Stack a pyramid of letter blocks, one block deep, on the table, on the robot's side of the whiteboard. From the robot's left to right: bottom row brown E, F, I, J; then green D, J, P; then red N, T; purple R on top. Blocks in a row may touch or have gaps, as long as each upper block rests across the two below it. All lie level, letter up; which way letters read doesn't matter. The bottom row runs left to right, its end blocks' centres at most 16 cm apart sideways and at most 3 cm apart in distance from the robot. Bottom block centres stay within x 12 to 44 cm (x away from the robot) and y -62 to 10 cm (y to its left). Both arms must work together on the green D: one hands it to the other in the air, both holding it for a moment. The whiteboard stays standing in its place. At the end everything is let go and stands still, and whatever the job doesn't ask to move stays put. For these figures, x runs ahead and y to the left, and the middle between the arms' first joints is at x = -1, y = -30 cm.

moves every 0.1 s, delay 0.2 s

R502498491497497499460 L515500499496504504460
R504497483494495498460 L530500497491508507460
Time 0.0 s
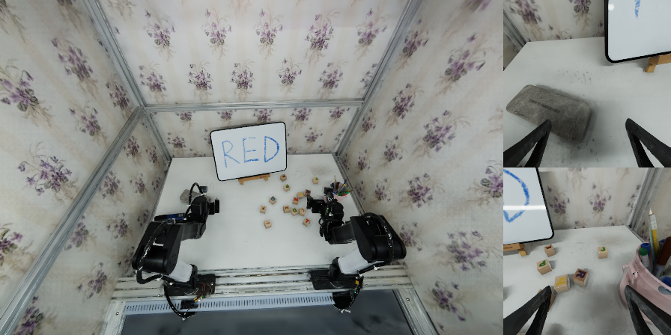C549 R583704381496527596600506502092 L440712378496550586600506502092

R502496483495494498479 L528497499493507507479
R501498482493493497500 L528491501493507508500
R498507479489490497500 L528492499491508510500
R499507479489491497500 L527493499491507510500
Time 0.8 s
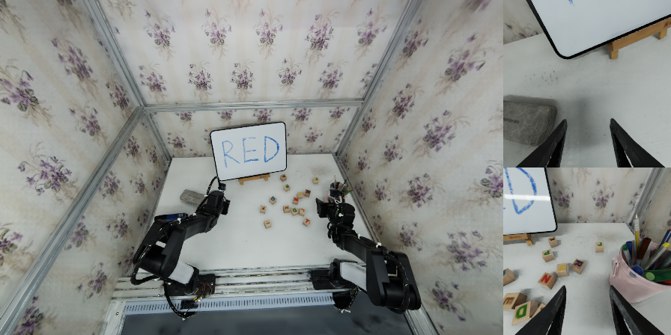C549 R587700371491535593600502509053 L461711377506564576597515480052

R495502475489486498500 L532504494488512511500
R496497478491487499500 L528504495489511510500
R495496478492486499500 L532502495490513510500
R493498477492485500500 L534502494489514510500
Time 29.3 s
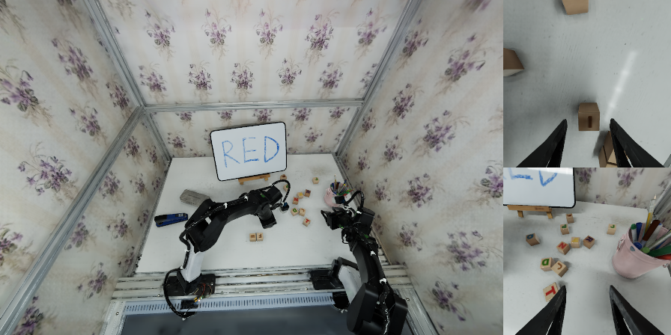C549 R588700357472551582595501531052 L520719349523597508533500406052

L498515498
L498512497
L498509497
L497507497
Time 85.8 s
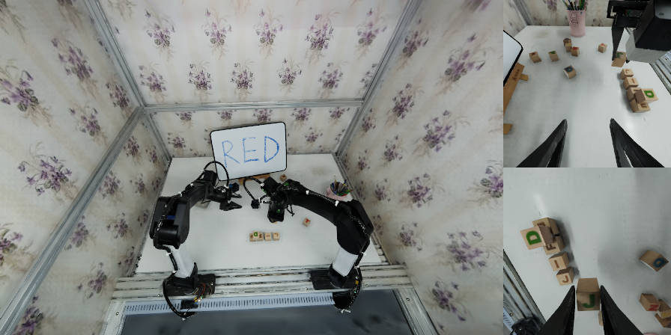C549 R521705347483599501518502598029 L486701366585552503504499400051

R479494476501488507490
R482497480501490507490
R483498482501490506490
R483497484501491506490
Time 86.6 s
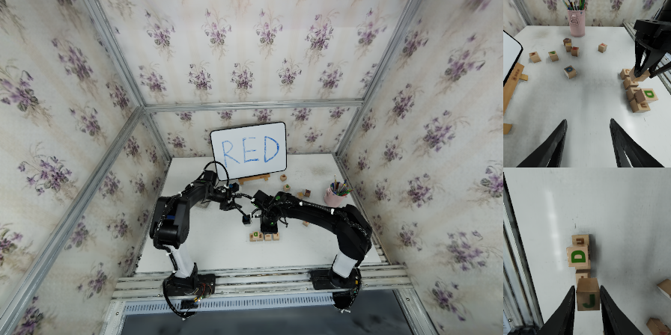C549 R512708335480598499499501600029 L486701366585552503504499400051

R492502495499497504490
R492502495499497504490
R492504494499497503490
R494504493499497503490
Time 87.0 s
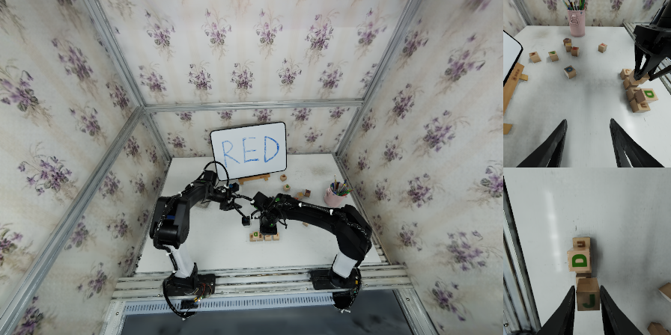C549 R511710334478598499498500600029 L486701366585552503504499400052

R495502494498498502490
R496500495498498502490
R496498495498498502490
R496498495499498502490
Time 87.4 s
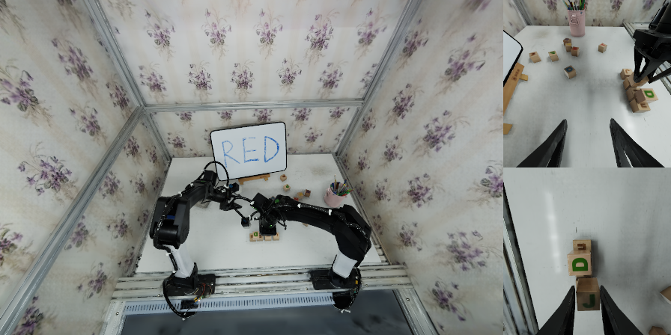C549 R510711334478597499497500600029 L486701366585552503504499400052

R495497495499498503490
R496497496499498502490
R497498497
R499498498
R499498499
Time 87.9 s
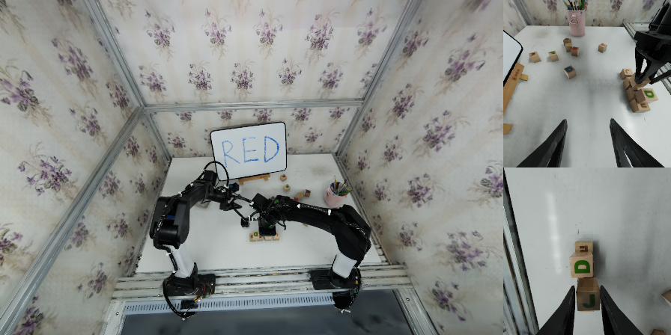C549 R509711333477597498497501600029 L486701366585552503504499400052

hold
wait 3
R500501500
R500505499
R501508499
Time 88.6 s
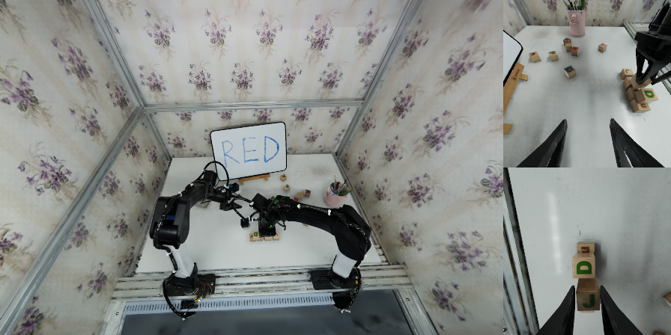C549 R509711333476597498496501600029 L486701366585552503504499400052

R501509499
R501507500
R500504501
R500503501
R501504500
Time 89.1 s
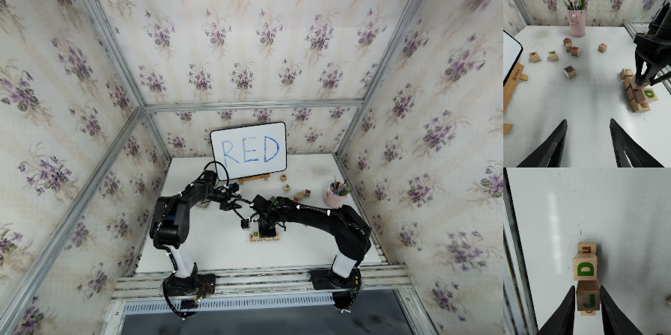C549 R509713332476597498495501600029 L486701366585552503504499400052

R501503500
R501503500
hold
hold
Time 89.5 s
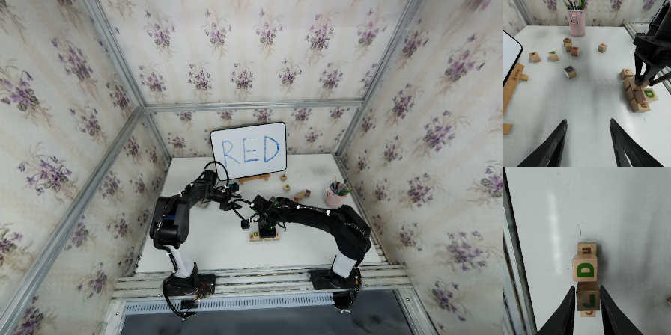C549 R509713332476597498495501600029 L486701366585552503504499400052

R501501500500501500524
R501501500500501500524
R500500500500500500520
hold
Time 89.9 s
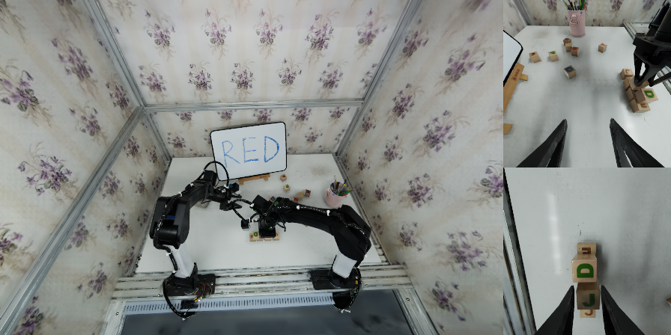C549 R509713332476597498495501600041 L486701366585552503504499400052

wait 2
R500484501
R500469501
R506457512500506500500
R513451523501513500500
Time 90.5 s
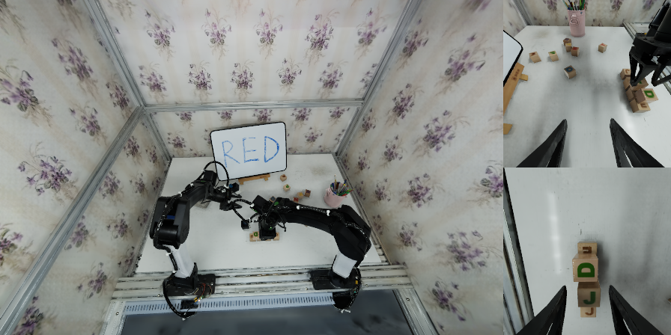C549 R509713332476597497495502600051 L486701366585552503504499400052

R523465531501517500500
R530479536501519499500
R531491534502518498500
R528495536502517498500
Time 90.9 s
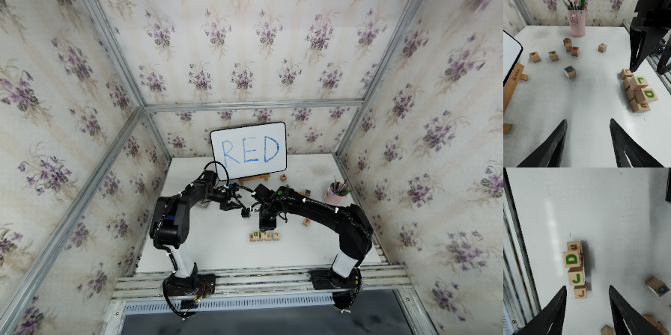C549 R511702340474597501506501600051 L486701366585552503504499400052

R525496538503517500500
R523498539504517500500
R522501542504518500500
R521503544504518501500
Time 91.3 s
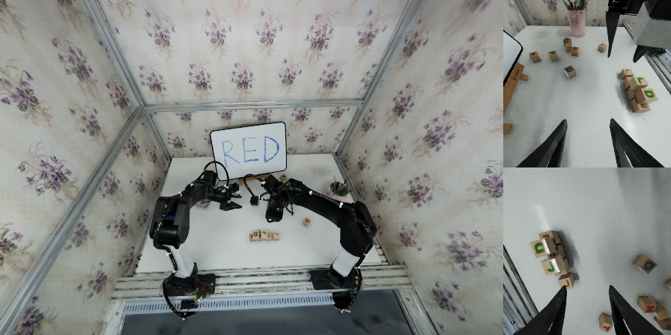C549 R520701350476597505524501597051 L486701366585552503504499400052

R520504544504517501500
R520503545505518502500
R520502546505518502500
R519501546505517502500
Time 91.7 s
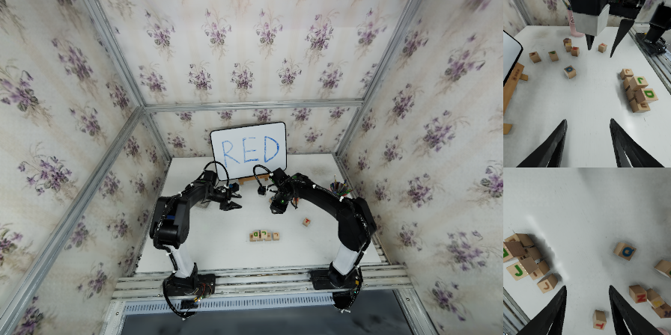C549 R527703362477597511541500591051 L486701366585552503504499400052

R520502547505517502500
R521503547505518502500
R521503545505517503500
R522503546505518503500
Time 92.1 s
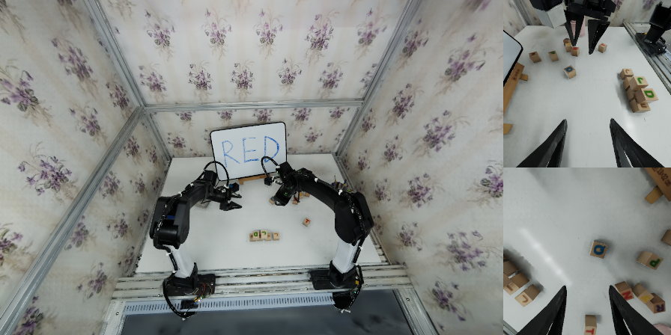C549 R533705374477596517556499583051 L486701366585552503504499400052

R522503547506518503500
R521503546506517503500
R520504543505516503500
R517505538505515503500
